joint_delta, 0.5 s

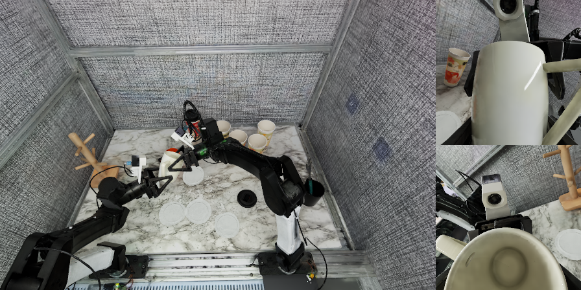R joints 36 110 87 -8 -71 5, 278 102 273, -34 92 -18, 81 19 -55, 93. L joints -10 63 14 57 51 -33, 253 123 241, 46 -88 7, -80 -38 46, 72. Camera -170 -67 874, 66 0 -75, -2 -100 -2

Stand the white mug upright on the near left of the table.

R503492493510507508482 L500499500500500500460
